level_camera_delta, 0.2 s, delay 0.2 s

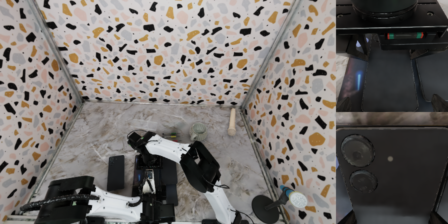R -64 801 349, 2 100 0, 100 -2 4, 80. L -58 771 265, -2 54 84, 100 -2 4, 94. Camera 831, 2 74 68, 100 -3 0

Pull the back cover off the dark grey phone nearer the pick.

R496499503500499502481 L496505507500500501501
